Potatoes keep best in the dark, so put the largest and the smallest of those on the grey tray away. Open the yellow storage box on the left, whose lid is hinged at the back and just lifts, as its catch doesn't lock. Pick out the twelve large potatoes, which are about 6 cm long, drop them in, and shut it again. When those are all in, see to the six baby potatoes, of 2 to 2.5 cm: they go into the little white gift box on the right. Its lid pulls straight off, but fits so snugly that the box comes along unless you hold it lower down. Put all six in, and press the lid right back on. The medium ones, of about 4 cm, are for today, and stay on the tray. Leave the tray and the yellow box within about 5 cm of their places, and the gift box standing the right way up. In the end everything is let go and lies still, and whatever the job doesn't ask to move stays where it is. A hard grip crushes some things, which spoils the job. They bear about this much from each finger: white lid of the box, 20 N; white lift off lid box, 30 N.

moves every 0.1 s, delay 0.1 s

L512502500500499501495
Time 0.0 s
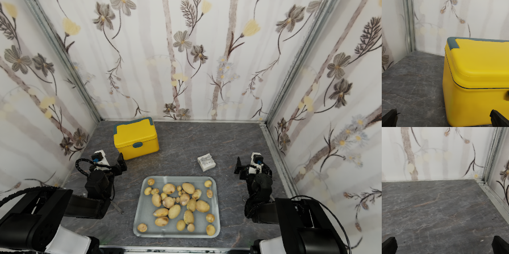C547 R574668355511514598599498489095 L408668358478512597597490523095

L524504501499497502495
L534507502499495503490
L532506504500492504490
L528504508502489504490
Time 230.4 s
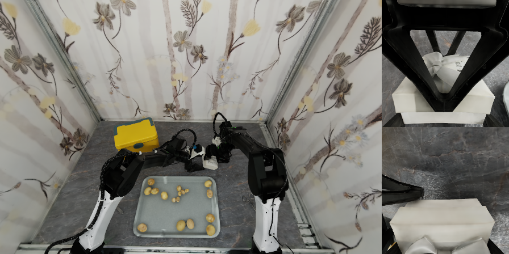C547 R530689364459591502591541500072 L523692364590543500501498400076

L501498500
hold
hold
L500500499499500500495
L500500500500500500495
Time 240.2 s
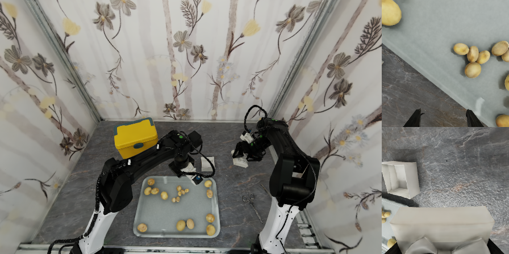C547 R565674359458591503591542500072 L495680340503600500427502431046

L489485489499502503500
L490485489499502503500
L491485489499502502500
L491485489499502502500
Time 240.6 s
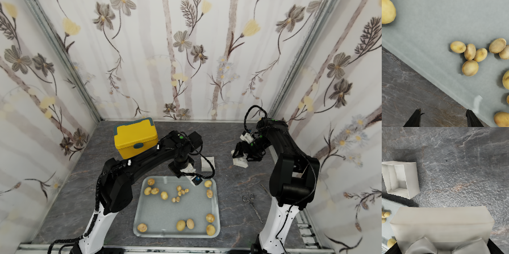C547 R565674359458591502591542500072 L494680340501600500427501432046

L493487490
L495492493
L497499495
L498502498
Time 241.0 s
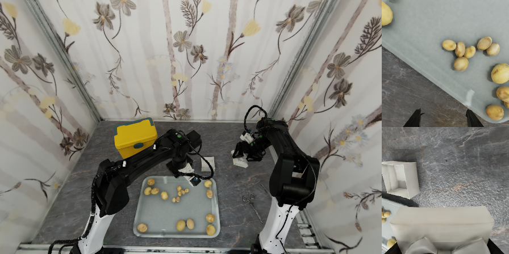C547 R565674358458591502591542500072 L493676337500600500426500433046

L500502500
hold
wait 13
L499509494
L497517486
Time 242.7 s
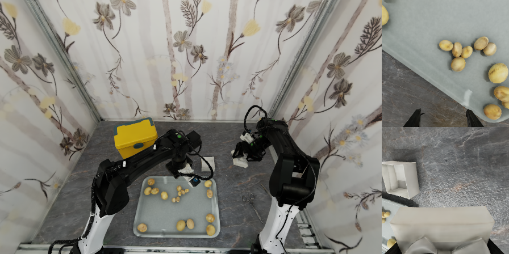C547 R565674358458591502591542500072 L492676337500600499426499433046

L495528480
L497527481
L502523491504499496500
L504520499504498495500
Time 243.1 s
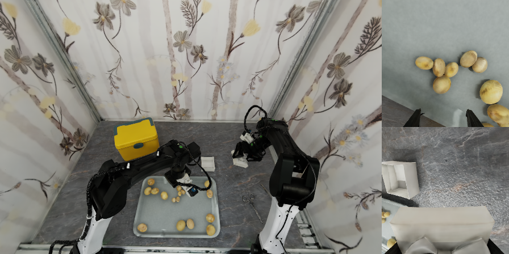C547 R565674358458591502591542500072 L489688330495600495425493435046

L505517504504498495500
L504514504504498496500
L502513503503498497500
L500512501
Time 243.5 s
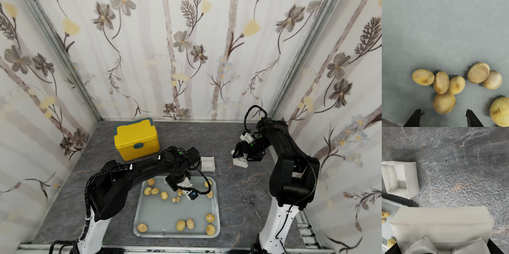C547 R565674358458591502591542500072 L491694330498600498425497434046

L499510500
L498510499
L498508499
L497509498
